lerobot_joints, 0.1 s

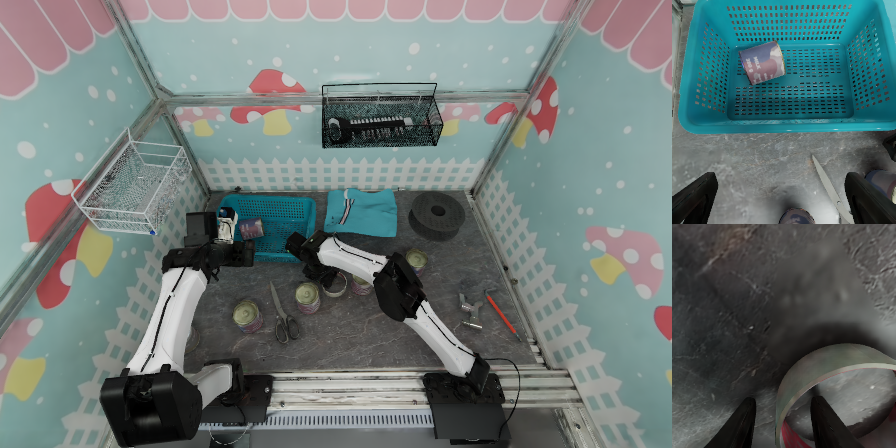R joints 53 147 128 -71 10 81, 324 72 14, 14 -9 -99, -49 -87 1, 36. L joints 5 67 60 -45 6 8, 317 314 210, 61 -5 -79, -8 -100 0, 93. Camera -118 42 881, 62 -1 -79, -1 -100 1
{"right_j1.pos": 53.1, "right_j2.pos": 146.6, "right_j3.pos": 128.2, "right_j4.pos": -70.8, "right_j5.pos": 9.5, "right_j6.pos": 81.4, "right_grip.pos": 39, "left_j1.pos": 4.9, "left_j2.pos": 66.8, "left_j3.pos": 59.7, "left_j4.pos": -45.0, "left_j5.pos": 6.3, "left_j6.pos": 8.3, "left_grip.pos": 99}

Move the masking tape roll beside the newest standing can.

{"right_j1.pos": 52.8, "right_j2.pos": 144.8, "right_j3.pos": 126.2, "right_j4.pos": -69.0, "right_j5.pos": 9.4, "right_j6.pos": 80.8, "right_grip.pos": 39, "left_j1.pos": 4.9, "left_j2.pos": 66.8, "left_j3.pos": 59.7, "left_j4.pos": -45.0, "left_j5.pos": 6.3, "left_j6.pos": 8.3, "left_grip.pos": 100}
